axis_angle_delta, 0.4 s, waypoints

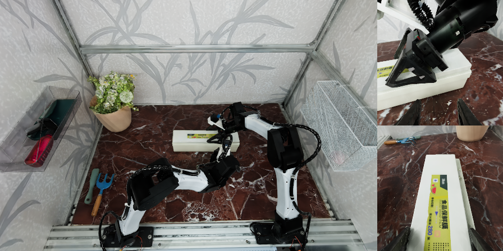R 431 -49 99, -2 87 -49, 100 -2 -9, 73. L 324 -106 118, 90 -27 -33, -28 -96 -1, 44. Camera -142 66 880, 63 -1 -77, -2 -100 0

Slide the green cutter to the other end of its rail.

right position: 0.8 -0.2 -0.2; rotation: -0.49 -0.82 -0.29 5.1; gripper: 7.0
left position: 0.0 0.0 -0.3; rotation: 0.80 0.51 0.33 0.4; gripper: 4.4
